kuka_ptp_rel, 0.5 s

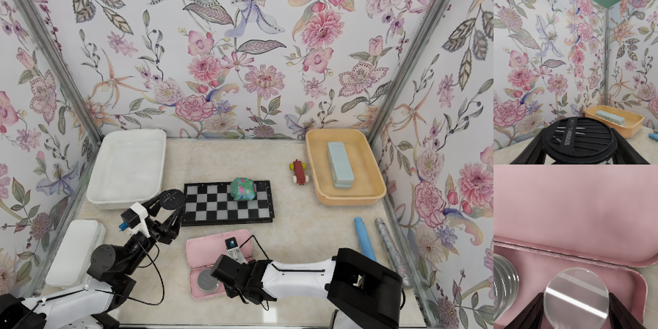R joints 67 92 42 -18 20 40, 177 -34 17, 46 19 -87, 39 -92 0, 63. L joints -28 65 9 78 9 -5, 266 132 276, 74 -57 37, -61 -79 1, 60. Camera -128 -48 898, 64 -1 -77, 0 -100 1

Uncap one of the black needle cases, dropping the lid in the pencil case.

R: PTP_REL {A1 0.06, A2 -1.66, A3 1.21, A4 -2.66, A5 0.12, A6 0.10}
R: GRIP(75.1)
L: GRIP(53.4)
